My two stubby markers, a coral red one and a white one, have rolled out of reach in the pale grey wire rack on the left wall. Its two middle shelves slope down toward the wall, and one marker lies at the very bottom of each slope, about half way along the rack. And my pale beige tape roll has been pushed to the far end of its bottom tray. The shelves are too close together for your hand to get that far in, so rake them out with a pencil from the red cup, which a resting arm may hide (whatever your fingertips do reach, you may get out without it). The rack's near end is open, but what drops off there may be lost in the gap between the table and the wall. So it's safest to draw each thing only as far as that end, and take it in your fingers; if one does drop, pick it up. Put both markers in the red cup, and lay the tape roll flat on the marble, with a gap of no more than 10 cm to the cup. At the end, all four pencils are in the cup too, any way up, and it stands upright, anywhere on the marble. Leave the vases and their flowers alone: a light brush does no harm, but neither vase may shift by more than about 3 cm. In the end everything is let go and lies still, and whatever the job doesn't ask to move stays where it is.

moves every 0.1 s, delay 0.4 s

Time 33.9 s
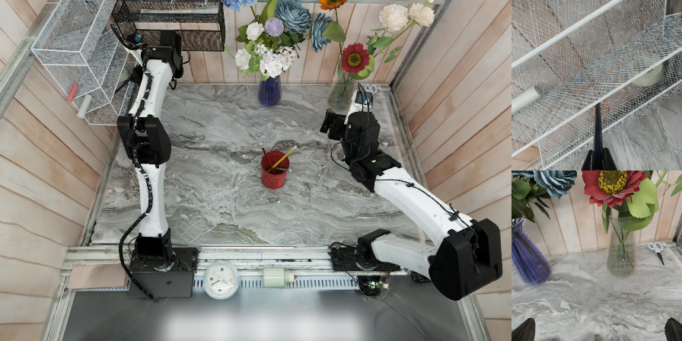C561 R568657386507529595599510489094 L401661424414544525542535583006

L504496472492500501495
L504496475493500501494
L505496477493500501494
L504496481495500501495
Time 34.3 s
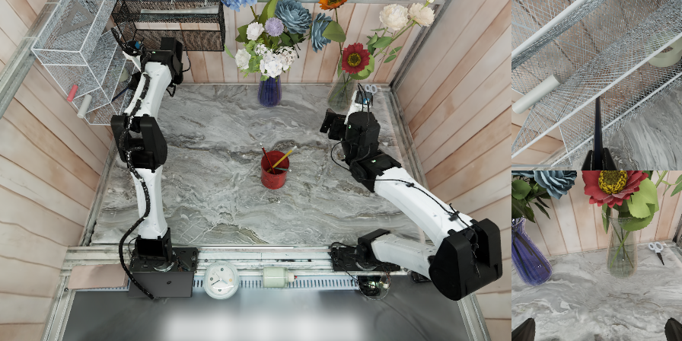C561 R568657386507529595599510489094 L400661416413545521542543580006

L504496484495500501494
L504495484496500501494
L504495486496500500494
L504495486496500500494
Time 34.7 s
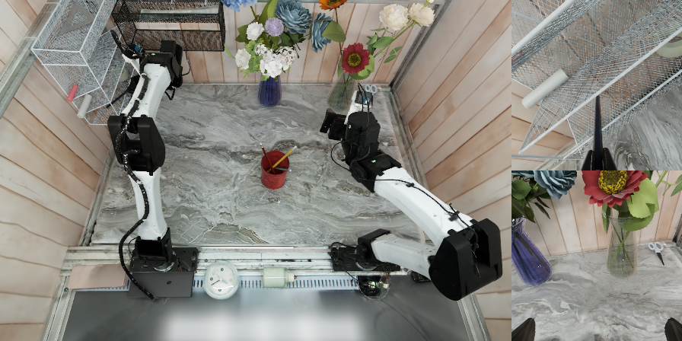C561 R568657386507529595599510489094 L400661413413545520542546578006

L503495488497500500494
L502496491
L501497495
L500498498
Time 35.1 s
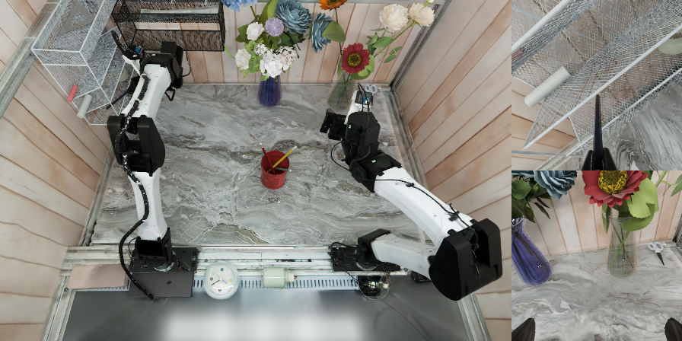C561 R568657386507529595599510489094 L401661411413545519542547577006

hold
hold
hold
L504493502502501501494
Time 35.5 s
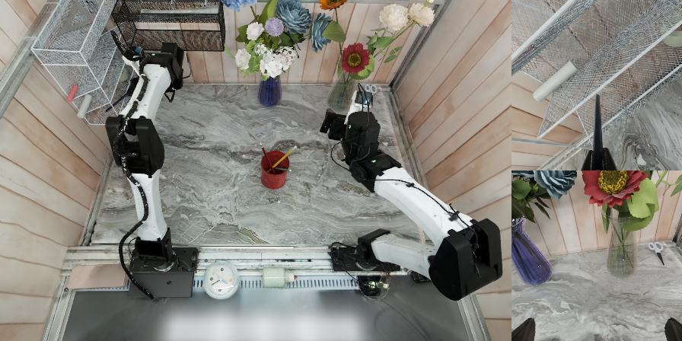C561 R568657386507529595599510489094 L402660408413546518542549576006

L509485502504502500495
L522473496507506500495
L532462490509509499495
L539455484511511499495
L541455485512512498495
L539462487510512498495
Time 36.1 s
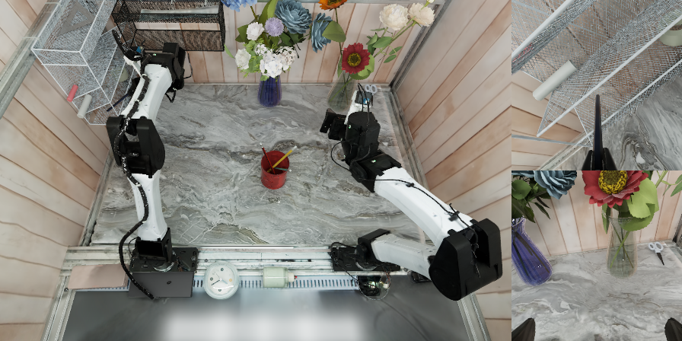C561 R568657386507529595599510489094 L403660408413546519543549576006

L537468490509511499495
L523479508511510497495
L510486524513508495495
L494494545517507492495
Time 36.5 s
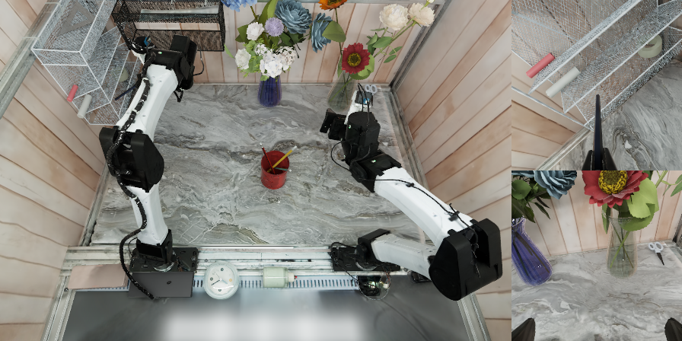C561 R568657386507529595599510489094 L417645402418544535553539575006

L484497560520507490495
L483499557519507491495
L489498551517507493494
L499502539511506496495
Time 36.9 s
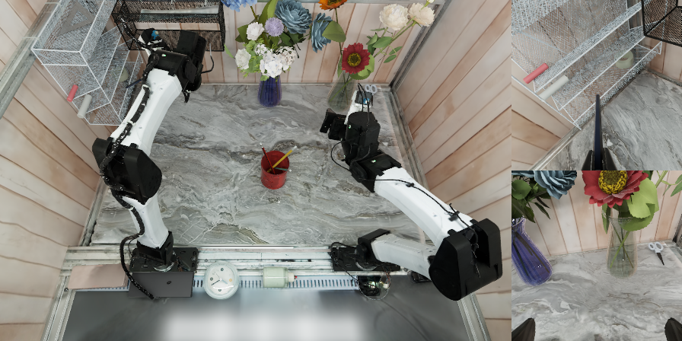C561 R568657386507529595599510489094 L425637403424542549563528573006

L503504528506505498495
L502508521502503499495
L500510518
L499510516
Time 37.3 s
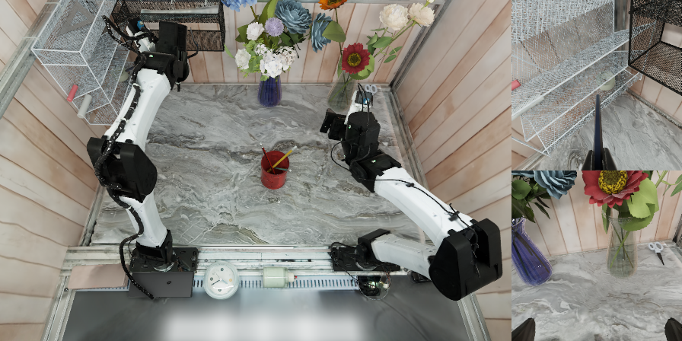C561 R568657386507529595599510489094 L420635414429540558567510574006

L499509516
L499506512
L498500507
L499494503
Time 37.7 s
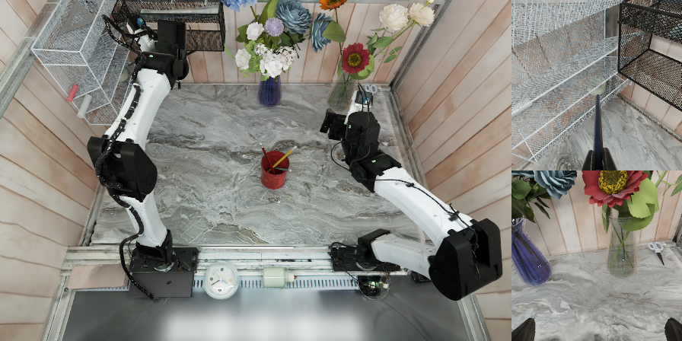C561 R568657386507529595599510489094 L420635417431539561568507573006

L499493501
L499496500
hold
L499501499
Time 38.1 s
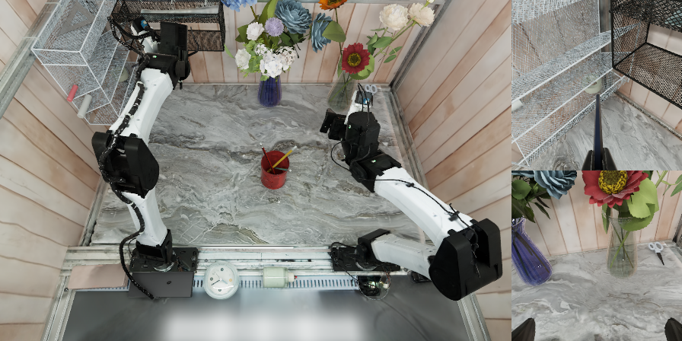C561 R568657386507529595599510489094 L420638420432540562569508572006

L500502499
L500502499
L500502499
hold
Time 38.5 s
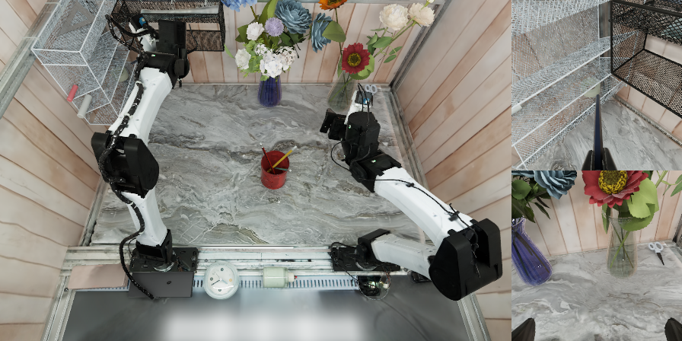C561 R568657386507529595599510489094 L420637421432539562569506572006

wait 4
L492509507498498501495
L483517515497496501495
L475524523497494501495
L472526527497494501495
L474523527498494501495
L476518526500495500495
L478514523501495500495
L479514520501496500495
L482514518501496500495
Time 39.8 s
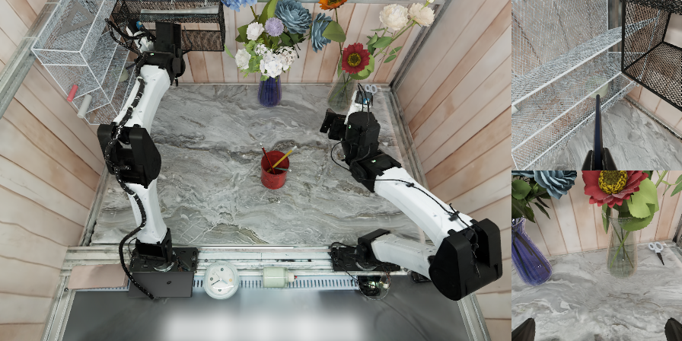C561 R568657386507529595599510489094 L412646427428541556564511576006

L483514516500497500495
L487512514
L489512511500498500495
L492510510
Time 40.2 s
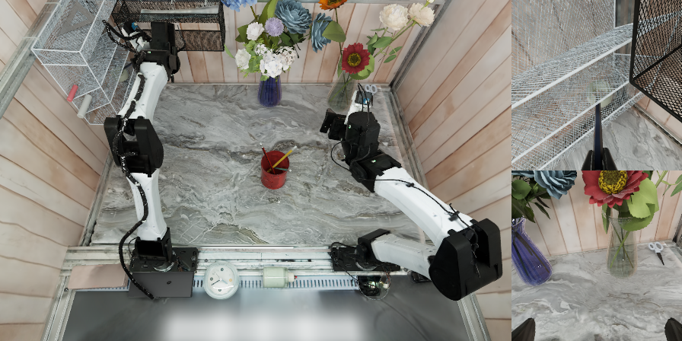C561 R568657386507529595599510489094 L405651434425541551560511579006

L494509510
L494510509500499500495
L494510509
L495507508
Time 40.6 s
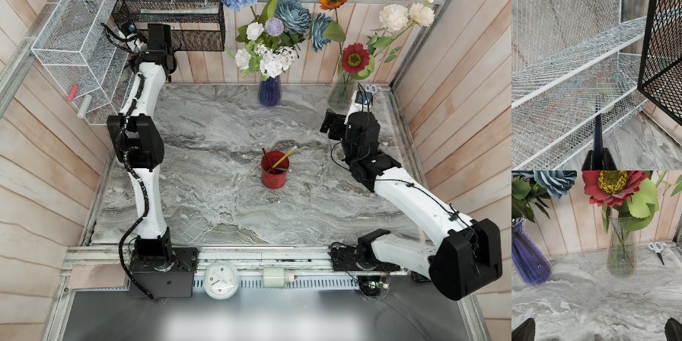C561 R568657386507529595599510489094 L400656437423541549557511581006

L497505505
L499502504
L500500504
L500500504
